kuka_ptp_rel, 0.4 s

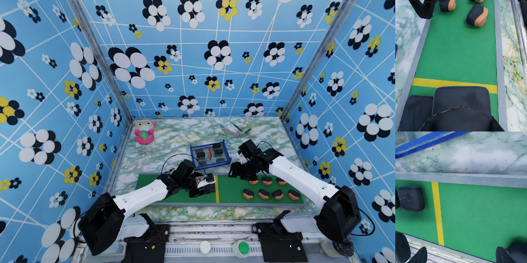R joints 32 78 59 -55 -14 35, 222 -124 131, 9 35 -93, -4 -93 -35, 66. L joints -43 72 35 -10 28 31, 176 24 110, 9 -75 -66, -100 -9 -3, 52. Camera -112 64 893, 63 0 -77, -1 -100 -1

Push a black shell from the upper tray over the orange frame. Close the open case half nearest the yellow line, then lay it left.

R: PTP_REL {A1 9.65, A2 -6.89, A3 -9.28, A4 -1.19, A5 14.91, A6 15.08}
R: GRIP(66.4)
L: PTP_REL {A1 0.17, A2 3.55, A3 -3.49, A4 6.40, A5 0.37, A6 0.79}
L: GRIP(37.7)
